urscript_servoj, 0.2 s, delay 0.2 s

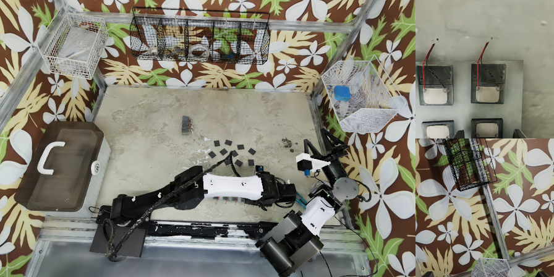R joints -49 47 14 68 -69 -44, 249 -336 308, 89 42 17, -4 -30 95, 72. L joints -81 149 134 -71 -15 -79, 127 -191 23, 26 0 -97, -2 -100 -1, 34. Camera -169 -16 926, 52 3 -85, 9 -100 2
servoj([-0.8469, 0.8289, 0.2375, 1.1841, -1.2110, -0.7601]) # right
rq_move(54) # right
servoj([-1.4203, 2.6084, 2.3310, -1.2437, -0.2599, -1.3824]) # left
rq_move(161) # left

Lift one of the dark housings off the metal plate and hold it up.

rq_move(56) # right
servoj([-1.4189, 2.6074, 2.3351, -1.2390, -0.2548, -1.3797]) # left
rq_move(162) # left
